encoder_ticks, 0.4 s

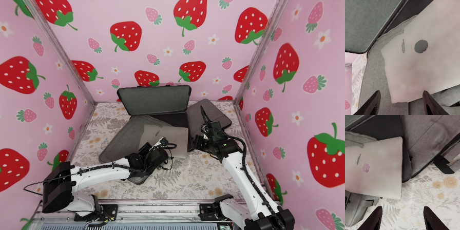R joints 15 64 59 -51 -7 28, 276 -212 188, 51 27 -82, -10 -93 -36, 60. L joints -63 92 61 -27 -48 -3, 280 37 145, 82 3 -57, -39 -69 -61, 59. Camera -92 -88 879, 63 1 -78, 0 -100 -2
2223,2778,2717,1471,1968,2372,60,1335,3095,2744,1735,1497,2018,59

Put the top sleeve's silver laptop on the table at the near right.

2347,2810,2617,1635,2035,2498,60,1407,3051,2730,1706,1622,1945,60
